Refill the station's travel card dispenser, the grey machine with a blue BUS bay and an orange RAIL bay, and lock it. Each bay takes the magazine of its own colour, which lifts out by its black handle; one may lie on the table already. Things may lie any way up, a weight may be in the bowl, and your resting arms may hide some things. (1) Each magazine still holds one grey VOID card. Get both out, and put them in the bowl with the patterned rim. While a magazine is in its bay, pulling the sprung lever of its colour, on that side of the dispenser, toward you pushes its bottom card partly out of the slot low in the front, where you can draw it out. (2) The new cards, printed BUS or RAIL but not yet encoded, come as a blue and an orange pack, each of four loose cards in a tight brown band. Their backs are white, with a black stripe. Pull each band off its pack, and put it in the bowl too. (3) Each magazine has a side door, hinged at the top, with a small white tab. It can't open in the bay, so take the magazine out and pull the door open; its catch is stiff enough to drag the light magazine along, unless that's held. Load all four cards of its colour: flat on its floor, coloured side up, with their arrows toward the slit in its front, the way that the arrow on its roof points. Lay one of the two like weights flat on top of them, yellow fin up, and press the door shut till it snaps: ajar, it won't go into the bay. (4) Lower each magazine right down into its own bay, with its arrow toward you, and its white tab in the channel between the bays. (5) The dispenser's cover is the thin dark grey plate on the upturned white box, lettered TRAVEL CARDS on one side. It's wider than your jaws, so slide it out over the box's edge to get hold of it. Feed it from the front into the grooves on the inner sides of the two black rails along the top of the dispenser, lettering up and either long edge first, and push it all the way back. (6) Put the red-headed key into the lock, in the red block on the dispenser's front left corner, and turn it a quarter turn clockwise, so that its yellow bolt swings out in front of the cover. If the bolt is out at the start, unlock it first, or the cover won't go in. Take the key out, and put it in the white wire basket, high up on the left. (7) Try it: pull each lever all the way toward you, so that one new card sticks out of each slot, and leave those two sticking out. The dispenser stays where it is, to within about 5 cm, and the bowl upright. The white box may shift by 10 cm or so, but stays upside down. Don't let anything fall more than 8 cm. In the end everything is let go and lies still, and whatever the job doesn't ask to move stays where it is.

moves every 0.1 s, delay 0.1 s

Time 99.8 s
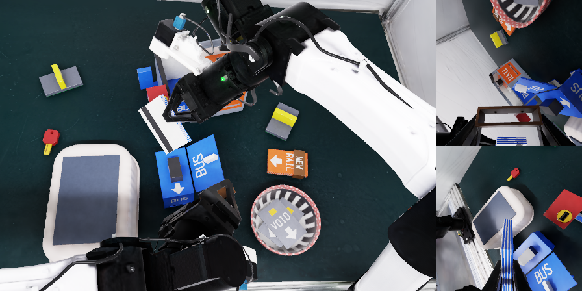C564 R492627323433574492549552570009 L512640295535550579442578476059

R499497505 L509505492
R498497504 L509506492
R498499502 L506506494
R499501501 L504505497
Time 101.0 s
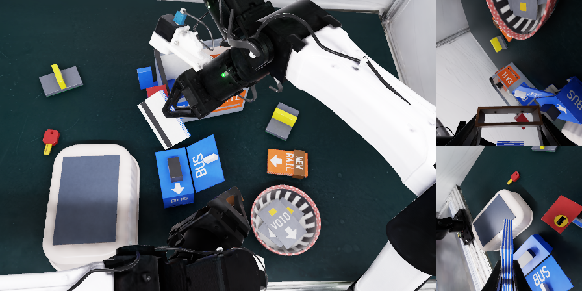C564 R492626324432573492548552571009 L514642292534551579441577476059

hold
R513497498504500499492
R525494497508499498492
R537490496512499498492
R544485493516498497492
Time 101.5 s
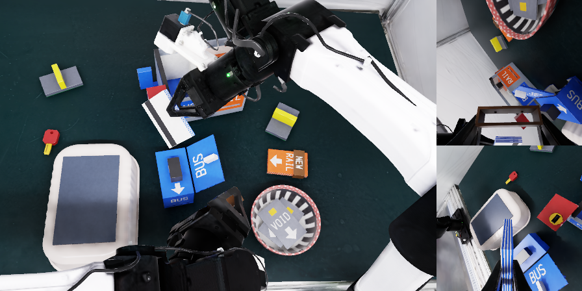C564 R496626325432573495548550572009 L514642292534551579441577476059

R547481491519497496492
R549483491520497495492
R549488491519497494492 L507502501493498498490
R549492491517497493492 L514505501485496496490
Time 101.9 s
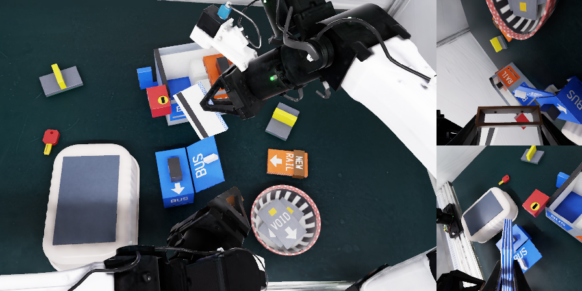C564 R510619325432573508546535581009 L515642292534551579441577475059

R547493490517496493492 L521508500477494494490
R546493490516496493492 L521514498472494494490
R545493489516496493492 L519519497469494495490
R544493489516496493492 L517523494468494496490
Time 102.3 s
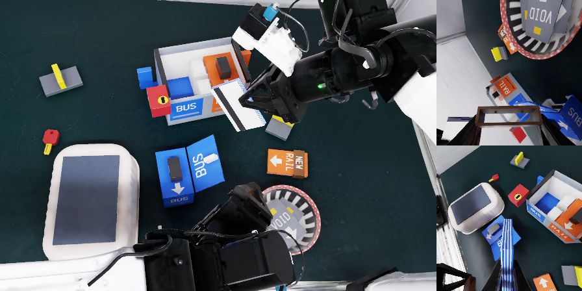C564 R524615325433572519546519587009 L525641293535563569451575456059

R543494487515496493492 L519524492466494496490
R542494487514495493492 L520523490464493495490
R543493486515495494492 L520522490464493495490
R544492485516494495492 L519520489464494495490
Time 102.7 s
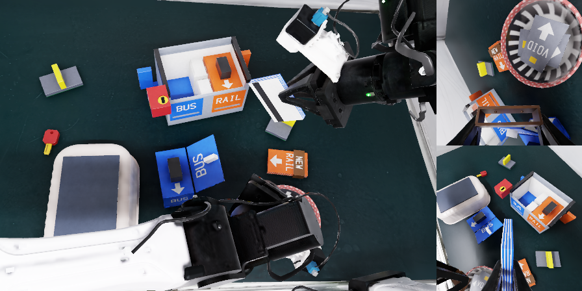C564 R539610326437571532546501589009 L534645294536578550461562432059

R541491483515493495492 L520520487464494495490
R537491483515492496492 L521519486463494495490
R533491483514491496492 L521519486464494495490
R533490484514491497492 L520518486464494495490
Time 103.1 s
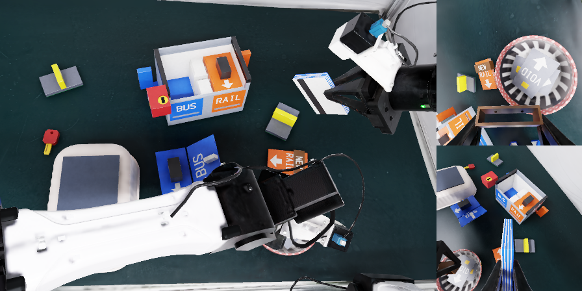C564 R555607325440568542545485588009 L542648293540587528472541413059

R527489484513491497492 L520516486464495494490
R520487485513491498492 L521514486464495494490
R506490486509492499492 L518512486468496495490
R498495488504494501492 L515510486472497496490
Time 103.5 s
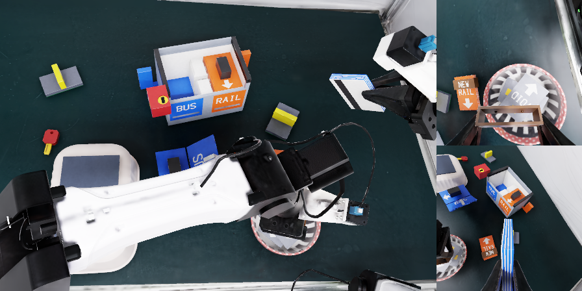C564 R566604324441564549541471587009 L550652293546589505481516403059

R493498490501495501492 L507507486479499498490
R493498491500497502492 L502504489486500499490
R494498492 L498502492491501499490
R494498492 L498502494493501500490
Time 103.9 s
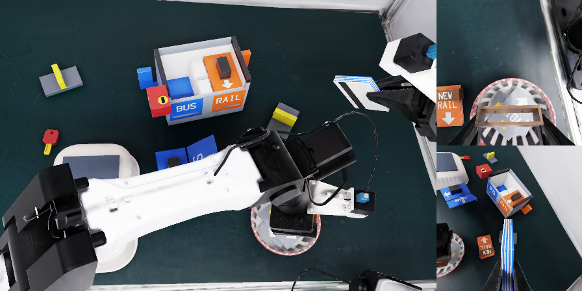C564 R565604323439563548538470588009 L553653291548588495484503401059

R495499493 L497502496495501500490
R496499495 L497502497495501500490
R498500496 L497502498496501500490
R499501498 L497503499
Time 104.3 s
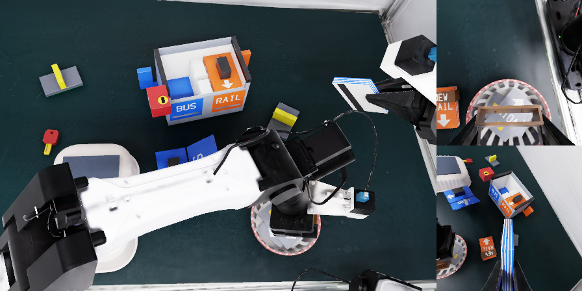C564 R564603321438562548537470588009 L553653290549587492483500401059

R500502500 L498503499
R500503500 L499503498
R500503500 L499503498
R500503500 L499503499
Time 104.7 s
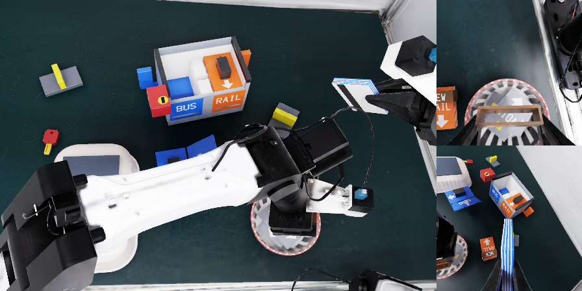C564 R564603321438562547538471588009 L552653290549587490483498401059

R501502501 L499503499
L499503499
L499503499
L499503500
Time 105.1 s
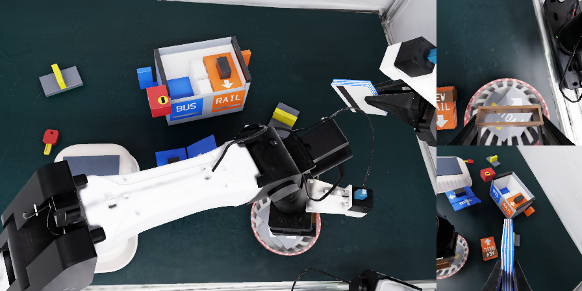C564 R564603321438562547538471588009 L552653290548587490483498401059

hold
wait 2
L501511501
L501521501
L502519501
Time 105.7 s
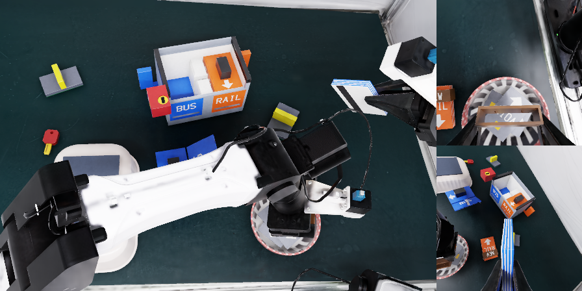C564 R564603321438562547538471588009 L551656289547588489483497401059

L505518503
L508512504503500497490
L508511504503500496490
L507510504503500496490
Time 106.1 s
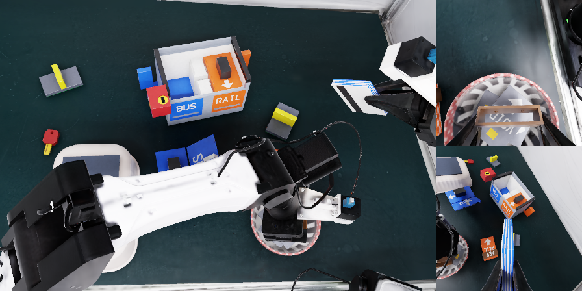C564 R564603321438562547538471588009 L551663289546588489483496402059

L507507505503499497490
L507505505503500497490
L507504506503500497490
L505506506502499497490
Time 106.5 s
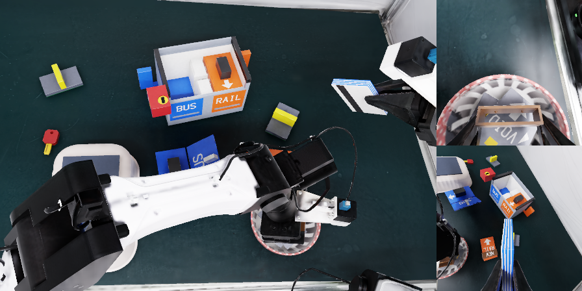C564 R564603321438562547538471588009 L551666289547588489483497401059

L505507504
L505507504
L505503504
L504501504
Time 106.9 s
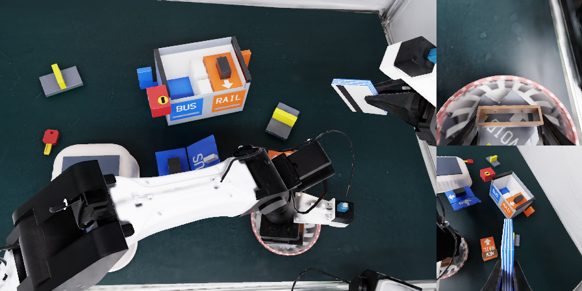C564 R564603321438562547538471588009 L552668289547587490483497401059

L503501503
L503501502
L502501502501500500514
L502501502501500500512
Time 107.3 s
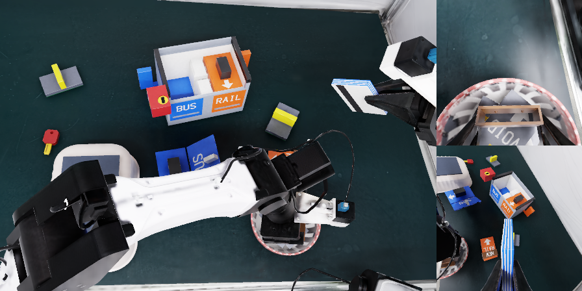C564 R564603321438562547538471588009 L552668289548587490483498401059

L501501502501500500511
L502498502
L502495502
L503495501
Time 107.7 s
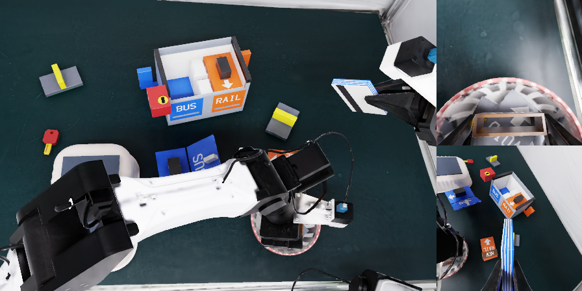C564 R564603321438562547538471588009 L552670290547588490483498401070

L503495501
L502495501
L502495501
L502495501
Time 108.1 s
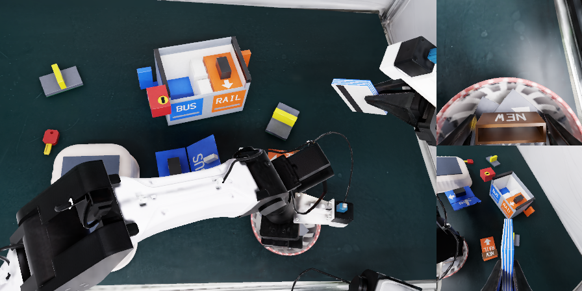C564 R564603321438562547538471588009 L552670290547588490483498401070

L502495501
L502495501
L502496501
L501497500
L500498500
hold
